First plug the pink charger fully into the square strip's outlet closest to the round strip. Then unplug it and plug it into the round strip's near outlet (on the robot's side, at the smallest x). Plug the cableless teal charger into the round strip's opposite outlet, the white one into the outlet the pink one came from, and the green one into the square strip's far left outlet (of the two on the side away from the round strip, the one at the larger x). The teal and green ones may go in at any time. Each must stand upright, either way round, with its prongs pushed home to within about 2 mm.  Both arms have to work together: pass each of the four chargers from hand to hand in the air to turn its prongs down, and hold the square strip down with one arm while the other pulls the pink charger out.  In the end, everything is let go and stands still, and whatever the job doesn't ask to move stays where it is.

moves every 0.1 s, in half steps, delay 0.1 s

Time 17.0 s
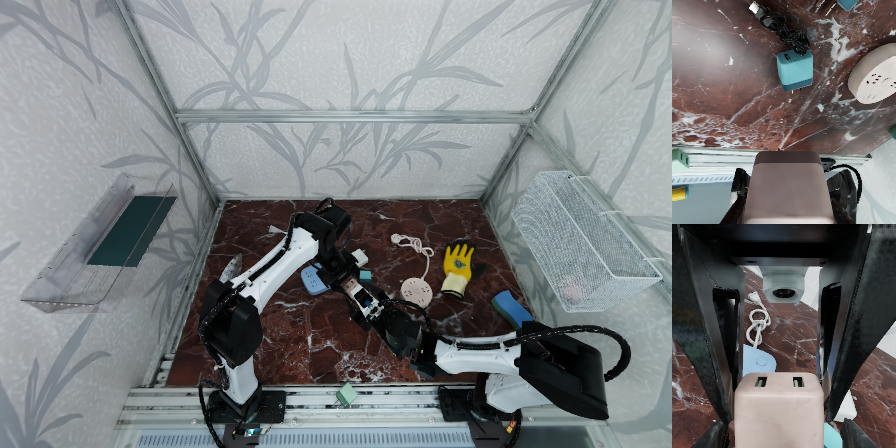C551 R517676335446517582577469556061 L515673334547586482576471558040

R516498476 L502496502
R533494450 L502494504
R539496448 L502496502
R542514454489504491500 L502496502
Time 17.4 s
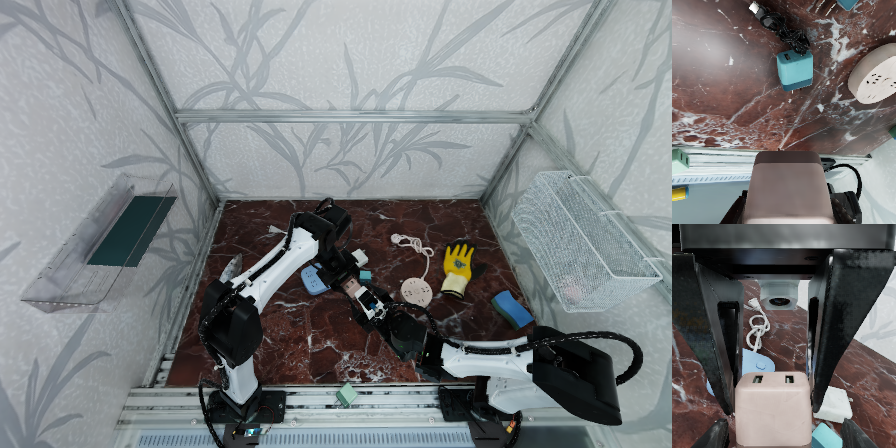C551 R520672331445514582577471557061 L515673334547586482576471558040

R545532469478510484500 L502496502
R545552489468512479500 L484504526505502512490
R543560504459512476500 L467512550510504523490
R531562513461512476500 L461520554511506529490
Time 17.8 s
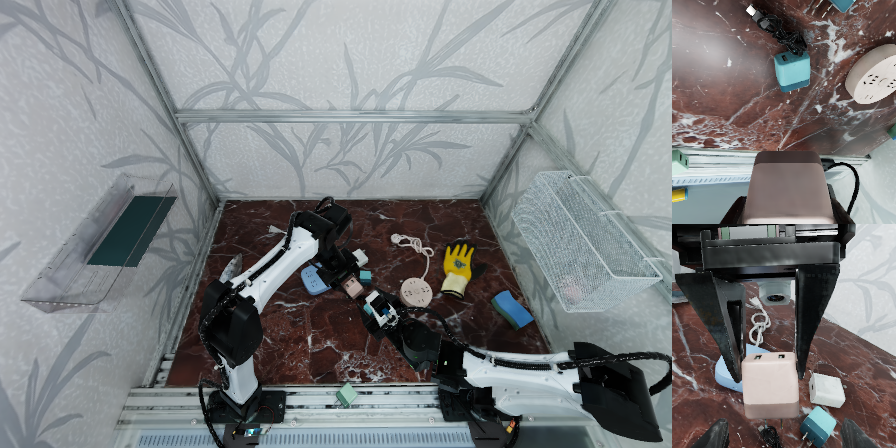C551 R525670327446519582578474557061 L515671336546587484577470557040

R526556518460512478500 L443540558510506537490
R524554516456510480500 L433548557508508543490
R521548514460508484500 L439542552508508539490
R523550514458506484500 L435540557510510541490
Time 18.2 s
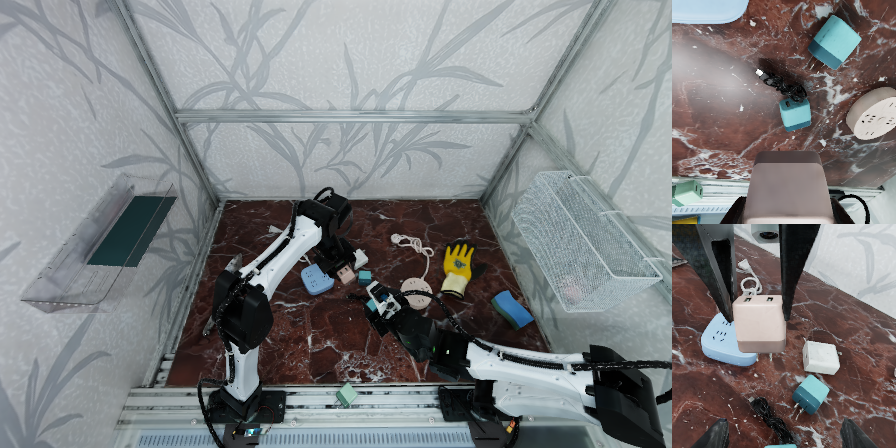C551 R529673331454536581580478555061 L510674346534594490581477554040

R523558512454506481500 L432540559511510545490
R521556510458506482500 L437536555510510541490
R521554510454506481500 L437546553508508541490
R525558512448508481500 L435554549508508541490
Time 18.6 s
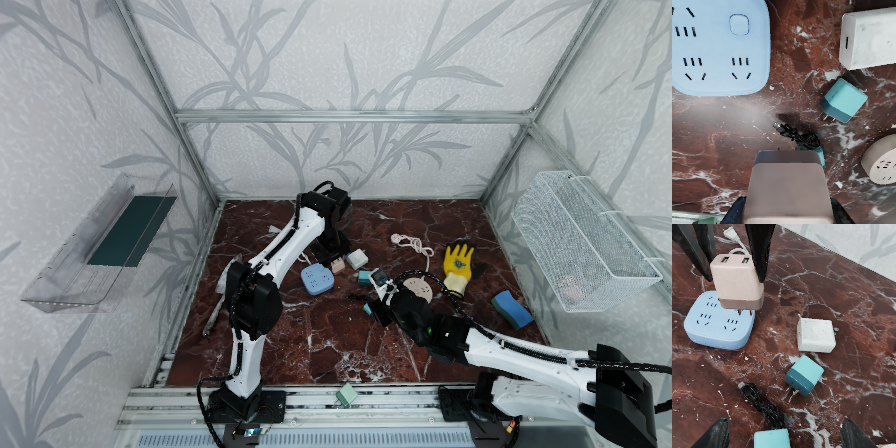C551 R532676336459551576582483555061 L504677356518598497586486550040

R530558517444510480500 L446564540506506536490
R532558515442510480500 L457570528503506528490
R526554497452506483500 L470558519502504518490
R525554493452504483500 L477552510499504514490
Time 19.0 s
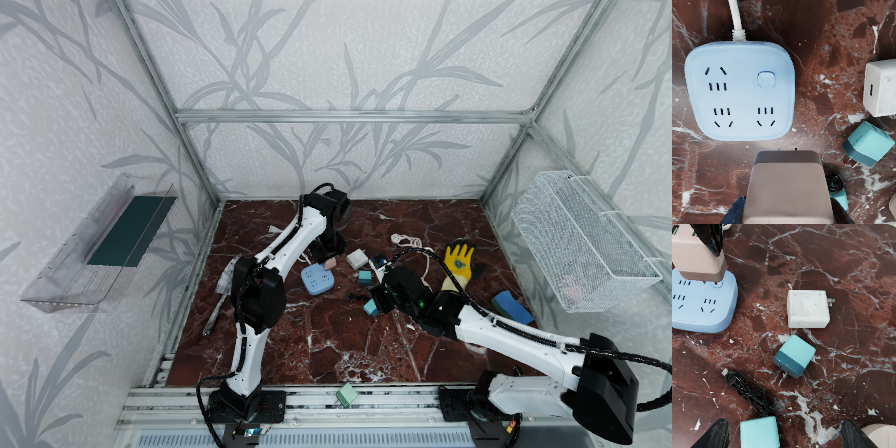C551 R535680342467567566585490552061 L498683361506600500588495548040

R525552491454506482500 L483546508499502510490
R524546498456506484500 L484542506497502510490
R524542496460506486500 L484536504497502508490
R523540490463504488500 L484528504497502508490
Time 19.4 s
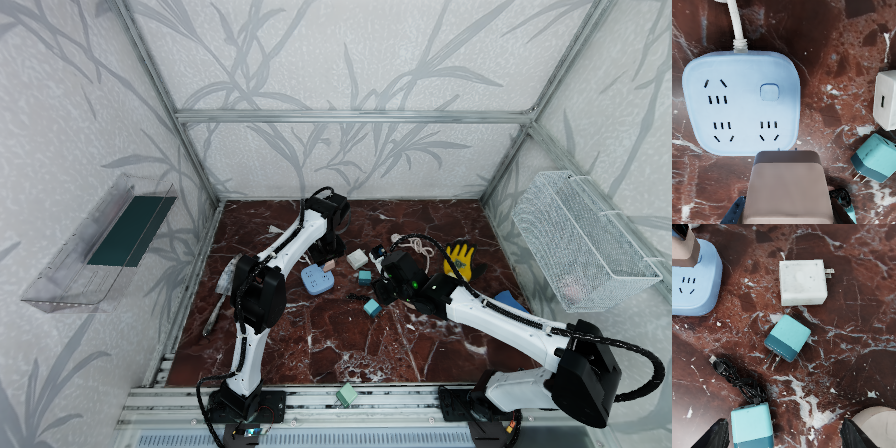C551 R537683345473579555586495551061 L498687361504600501588496547040

R521538490467506487500 L484528502497502508490
R519536490467506487500 L484526500495502509490
R517532488471504489500 L484526500495502511490
R517532488473504489500 L486522499495500509490
